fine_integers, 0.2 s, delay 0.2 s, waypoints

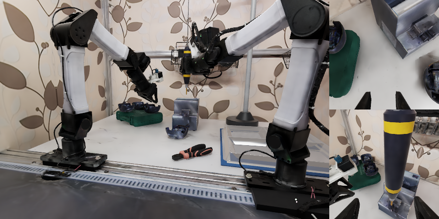R 364 -9 298, 84 50 -19, 51 -86 -1, 70. L 401 164 156, 59 -29 -75, -52 -85 -8, 29. Camera -508 -114 287, 96 23 -18, 24 -97 0
36431,-896,29804,-21189,-5689,-17357,7002,40090,16402,15620,27140,-8160,10588,2923

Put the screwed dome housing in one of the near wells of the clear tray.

36193,76,24804,-24704,-3831,-16138,7024,46890,18066,15620,27613,-8870,9698,1916
